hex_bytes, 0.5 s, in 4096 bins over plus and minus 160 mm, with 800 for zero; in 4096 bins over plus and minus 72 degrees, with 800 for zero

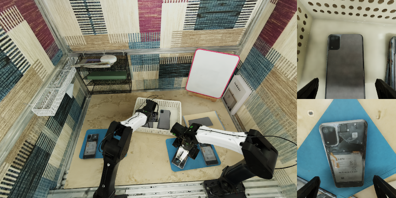R 192 824 295, 1 100 1, -80 0 60, 91. L -18 832 547, 3 83 55, 100 0 -5, 91. Camera 879, -2 76 65, 100 2 0

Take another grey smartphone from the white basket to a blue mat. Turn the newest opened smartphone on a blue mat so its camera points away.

7F88017F77FE80380F0157FB80180180080080000A
